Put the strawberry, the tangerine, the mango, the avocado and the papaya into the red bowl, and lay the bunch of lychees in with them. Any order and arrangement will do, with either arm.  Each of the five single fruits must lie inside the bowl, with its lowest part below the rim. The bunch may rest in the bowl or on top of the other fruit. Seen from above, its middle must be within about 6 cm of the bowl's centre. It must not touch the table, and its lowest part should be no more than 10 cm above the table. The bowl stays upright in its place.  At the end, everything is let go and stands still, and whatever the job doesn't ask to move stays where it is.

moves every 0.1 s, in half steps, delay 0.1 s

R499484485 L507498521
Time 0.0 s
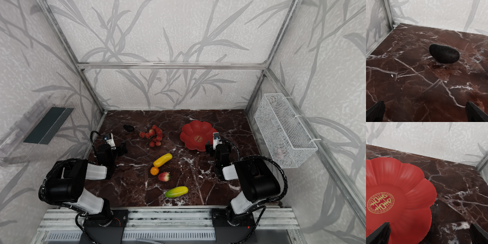C550 R552698381508533594597477500094 L398701380485539591598494519095

R499466473 L514496542
R501446447491502503500 L517494566494488494500
R503438425479504507500 L519488578487478487500
R510456402454506513491 L515490571475460477500
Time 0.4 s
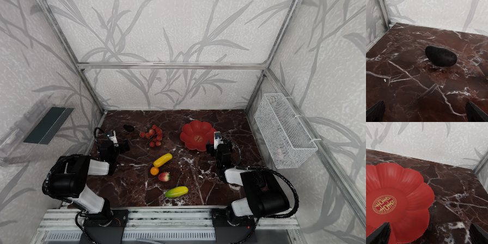C550 R551689377506531595598479500094 L401701386485540590598493519095

R516480389430510517490 L506504557463448470500
R521510377414510520494 L502522544451440466494
R522538362402508522500 L498538532444436464494
R521556360405506519500 L496546520439434463500
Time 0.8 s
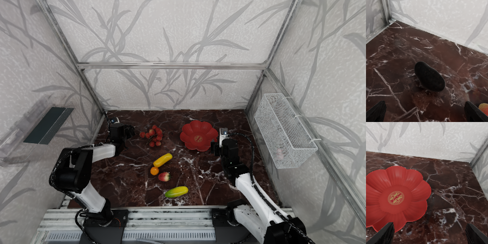C550 R553674366505547588599488501085 L406694402476552582590481539091

R519554367415508517500 L496546512438432464500
R512546389432504516500 L497544505438434466500
R508532409447504513500 L499540498439436468500
R503520438465502509500 L499538485443444473500
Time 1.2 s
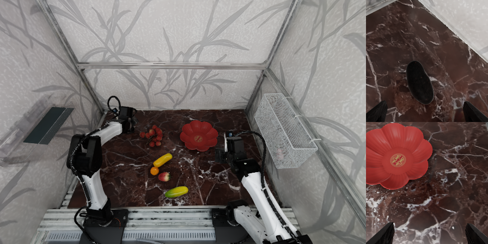C550 R556678350503576565600496501085 L408695414469573560570475567089

R498512461479502507500 L500536475446452476500
R499506477489502506500 L500534462451462480500
R500502487493502504500 L501530460459470484500
R499498492 L500526456467480490500
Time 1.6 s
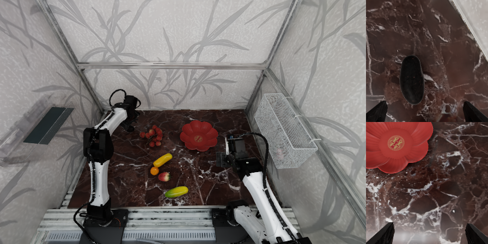C550 R556681345502582557600498501085 L410697419468586540551480583089

R500496494 L496522457473488496500
R501496496 L494518462479494499500
R501496497 L494516470485496501500
L495514478487496500500
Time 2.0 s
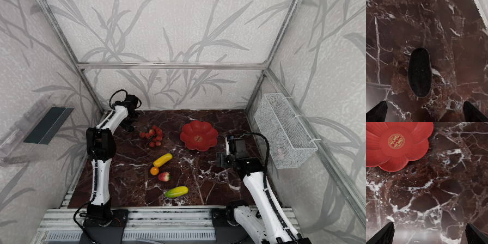C550 R556680344501583556600499500085 L411698416469590532546485587089

L494514481488498502500
L494512483490498501500
L494508489494498500500
L496502495
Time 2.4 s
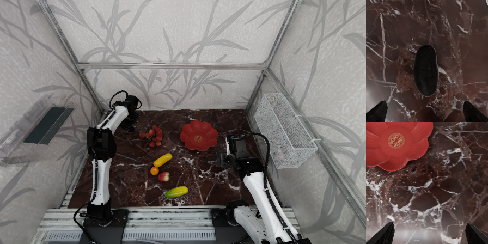C550 R556680344501583556600499500085 L410700414469591527545489589089

hold
hold
L499498504
hold
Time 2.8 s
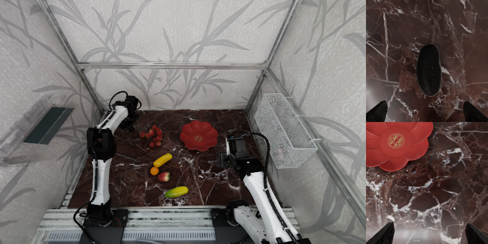C550 R556680344501583556600499500085 L410700413469591526545490589089

hold
hold
hold
L496522508507498515500
L494544515513494527500
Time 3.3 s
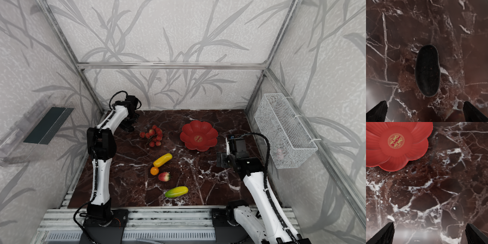C550 R556680344501583556600499500085 L410700414469591527544489589089

L487566519518492541500
L486568528524490549500
L482556535524492541500
L475542533520494529500
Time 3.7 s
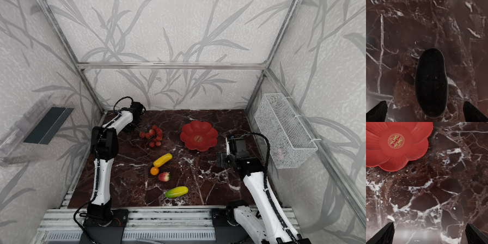C550 R556680344501583556600499500085 L409711415455584530544492590089

L474524530514494518500
L471514522511496513500
L471514516508496510500
L473514515505498509500
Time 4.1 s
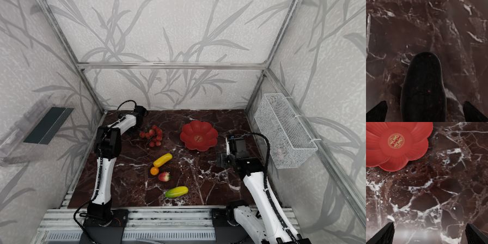C550 R556680344501583556600499500085 L407717418449579533542489590089

L478510509503500509500
L485506505501500510500
L490500501501502510500
L492498501501502510500
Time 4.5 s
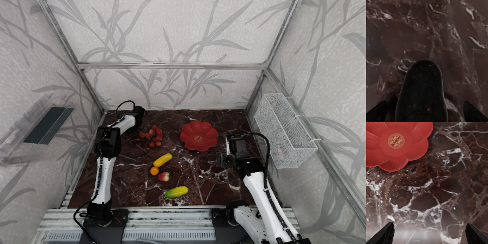C550 R556680344501583556600499500085 L405719420449579534541488590089

L491498499501502508500
L491500497499500509500
L492500496498500507500
L495498497500500506500
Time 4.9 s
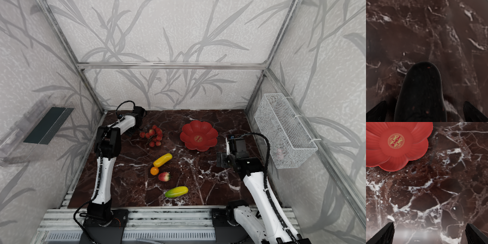C550 R556680344501583556600499500085 L405719420447578535542488590089

hold
hold
hold
hold
